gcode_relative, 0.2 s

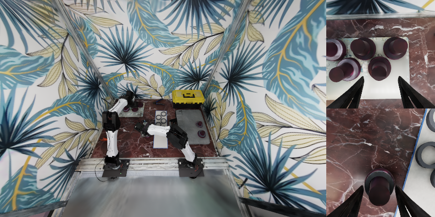R 257 76 39, 37 9 -93, 25 -97 1, 65. L 554 248 86, 43 -1 -90, -2 -100 0, 70. Camera -110 -56 888, 62 -2 -79, -2 -100 2

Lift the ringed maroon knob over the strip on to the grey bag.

T1 G91 G1 X0.0 Y0.0 Z0.0 A0.0 B0.0 C0.0 S64.5
T2 G91 G1 X0.3 Y-0.1 Z-0.3 A0.0 B0.0 C0.0 S71.3
